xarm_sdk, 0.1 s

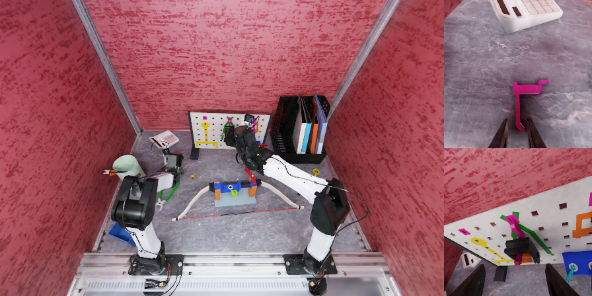R 473 -4 284, 93 20 -32, 6 -91 -40, 65. L 433 316 45, 66 30 -69, 40 -92 -1, 23. Camera -111 64 879, 63 -2 -77, -1 -100 2
right.set_servo_cartesian([472.5, -3.9, 284.0, -128.2, -59.3, -43.6])
right.set_gripper_position(566)
left.set_servo_cartesian([433.5, 316.0, 45.1, -179.3, -46.6, 23.3])
left.set_gripper_position(201)

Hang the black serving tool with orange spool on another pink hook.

right.set_servo_cartesian([487.2, 7.1, 279.7, -145.0, -69.4, -33.3])
right.set_gripper_position(573)
